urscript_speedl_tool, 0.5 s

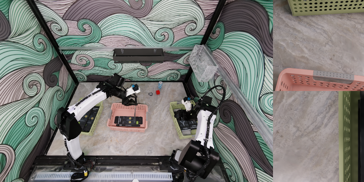R 292 703 378, -30 86 40, 95 28 11, 78. L -9 636 461, 79 61 2, 5 -4 -100, 58. Camera 883, 0 76 65, 100 1 0

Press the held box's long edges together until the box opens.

speedl(in_tool([0.007, -0.134, -0.050, 0.44, 0.48, 0.03]), a=5) # right
rq_move(44) # right
speedl(in_tool([0.106, -0.073, 0.030, -0.06, 0.61, -0.60]), a=5) # left
rq_move(117) # left
